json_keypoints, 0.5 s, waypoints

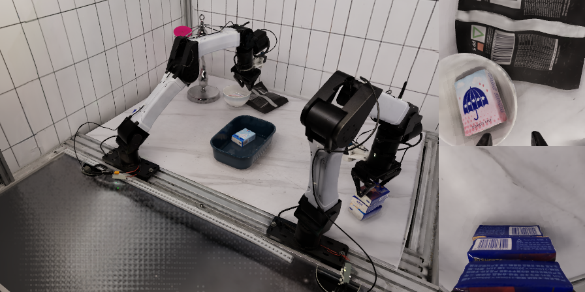R 202 -401 80, 0 0 -100, 87 -49 0, 63. L 521 145 112, 33 7 -94, -18 -97 -14, 32. Camera -589 -391 718, 69 41 -59, 52 -86 1
{"right": {"points": [202.4, -400.3, 199.6, 166.3, -380.1, 79.5, 238.3, -421.1, 79.6]}, "left": {"points": [481.0, 136.4, 225.1, 516.4, 119.6, 108.7, 525.8, 170.7, 116.0]}}

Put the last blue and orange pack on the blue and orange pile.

{"right": {"points": [202.4, -400.3, 199.6, 154.9, -373.6, 79.5, 249.9, -427.7, 79.7]}, "left": {"points": [481.3, 136.3, 226.4, 517.2, 119.6, 110.2, 526.4, 170.2, 117.4]}}
